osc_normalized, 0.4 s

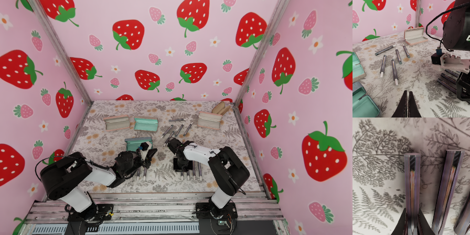R 203 -142 14, 2 0 -100, -1 -100 0, 14. L 271 9 115, 67 -72 -19, -73 -68 1, 3. Camera -148 -78 893, 65 -3 -76, -2 -100 3

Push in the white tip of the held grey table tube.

[0.003, 0.000, -0.007, -0.004, -0.004, 0.007, 0.40, 0.000, 0.000, 0.000, 0.000, 0.000, 0.000, 0.93]
